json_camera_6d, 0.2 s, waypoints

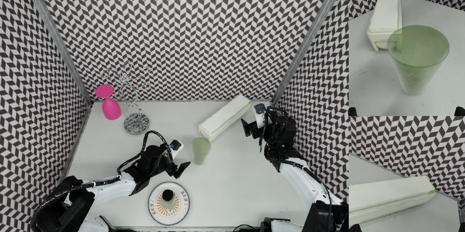R 336 2 819, -16 -56 81, 91 -41 -10, 93. L 27 171 828, 72 -17 67, 61 61 -50, 94. Camera 888, -1 -64 -77
{"right": {"position": [0.336, 0.002, 0.819], "rotation": [-0.389, -0.723, -0.572, 0.907, -0.411, -0.098], "gripper": 0.093}, "left": {"position": [0.027, 0.171, 0.828], "rotation": [0.320, -0.775, -0.546, 0.614, 0.608, -0.503], "gripper": 0.094}}

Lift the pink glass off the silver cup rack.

{"right": {"position": [0.336, 0.002, 0.819], "rotation": [-0.389, -0.723, -0.572, 0.907, -0.411, -0.098], "gripper": 0.094}, "left": {"position": [-0.003, 0.155, 0.813], "rotation": [0.222, -0.763, -0.607, 0.666, 0.573, -0.478], "gripper": 0.094}}
